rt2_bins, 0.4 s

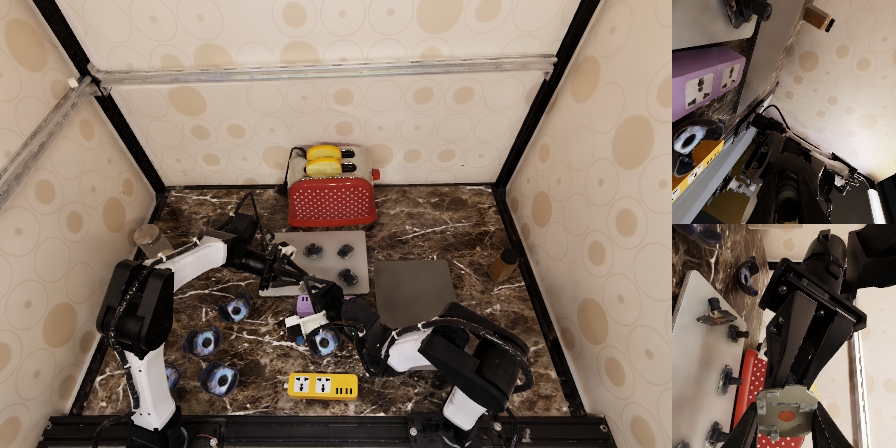R 294 -2 150, 76 64 -10, 8 7 99, 36. L 316 19 148, -29 -93 -22, 40 -32 86, 15. Camera -110 -72 903, 61 0 -79, -4 -100 -3

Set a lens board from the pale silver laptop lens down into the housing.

0 128 128 128 128 128 128 182 128 128 128 128 128 128 108
